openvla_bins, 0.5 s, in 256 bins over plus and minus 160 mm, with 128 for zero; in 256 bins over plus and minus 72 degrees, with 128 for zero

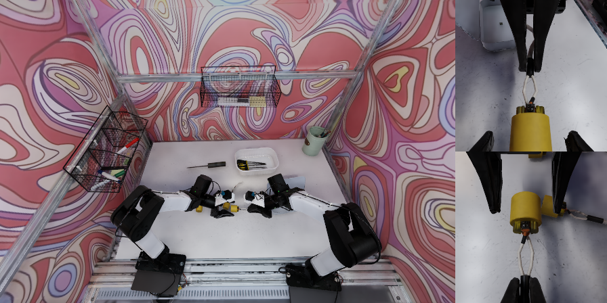R 106 264 853, -71 43 56, 7 -74 67, 7. L 19 261 860, 89 35 29, -8 75 -66, 56. Camera 897, -3 -66 -75

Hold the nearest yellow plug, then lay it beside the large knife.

128 128 128 128 128 128 0 128 128 128 128 128 128 0
